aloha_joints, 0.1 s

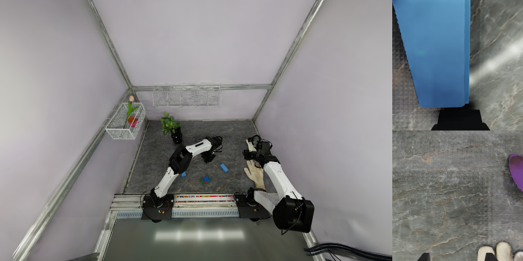R joints -7 60 41 -33 -8 -10, 287 -319 140, 62 6 -78, 9 -100 0, 47. L joints -51 134 109 -68 -1 -9, 284 -33 27, -4 4 -100, -65 -76 -1, 31. Camera -117 55 900, 63 0 -78, -1 -100 0
[-0.887, 2.339, 1.911, -1.186, -0.023, -0.164, 0.33, -0.123, 1.043, 0.707, -0.575, -0.137, -0.174, 0.50]

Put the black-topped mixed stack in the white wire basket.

[-0.933, 2.203, 1.856, -1.228, -0.019, -0.456, 0.18, -0.123, 1.043, 0.707, -0.575, -0.137, -0.174, 0.51]
